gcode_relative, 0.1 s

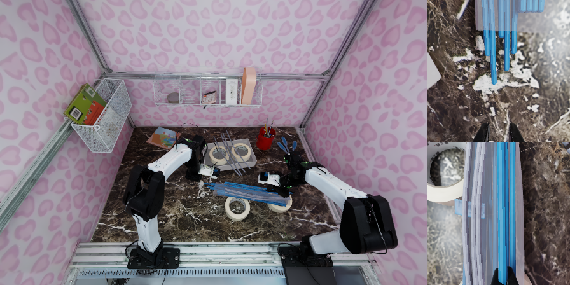R 257 -193 92, 8 49 -87, 99 -17 -1, 2. L 315 137 97, -3 -13 -99, -98 18 1, 18. Camera -104 70 871, 64 -1 -77, -1 -100 0

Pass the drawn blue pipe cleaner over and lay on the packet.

T1 G91 G1 X-0.2 Y0.4 Z-1.9 A0.0 B0.0 C0.0 S0.0
